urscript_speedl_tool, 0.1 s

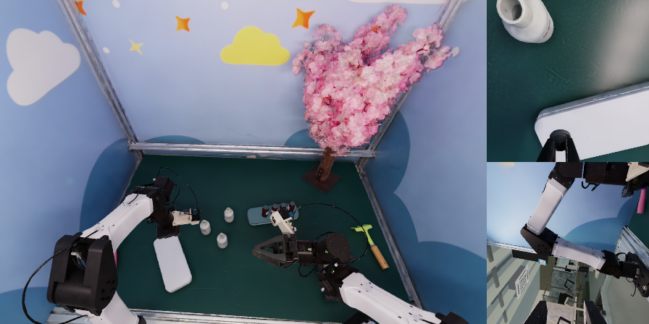R 38 581 228, -99 -12 -1, -12 98 13, 32. L -247 769 369, 14 99 4, 24 0 -97, 10. Camera 860, 0 73 68, 100 0 0

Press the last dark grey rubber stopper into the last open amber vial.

speedl(in_tool([0.000, 0.000, 0.000, 0.00, 0.00, 0.00]), a=5) # right
rq_move(165) # right
speedl(in_tool([0.095, 0.016, -0.008, 0.01, 0.35, 0.07]), a=5) # left
rq_move(255) # left
